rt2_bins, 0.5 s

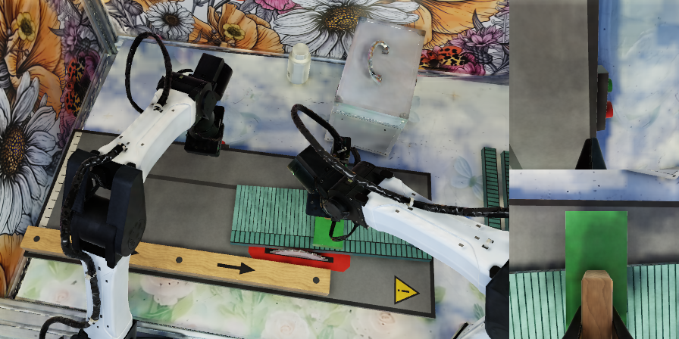R 294 -91 105, 39 -7 -92, -11 -99 2, 20. L 431 161 85, 20 -4 -98, 97 -12 20, 0. Camera -37 37 896, 45 3 -89, 3 -100 -2

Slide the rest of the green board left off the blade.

0 123 84 138 132 125 131 255 128 128 128 128 128 128 255
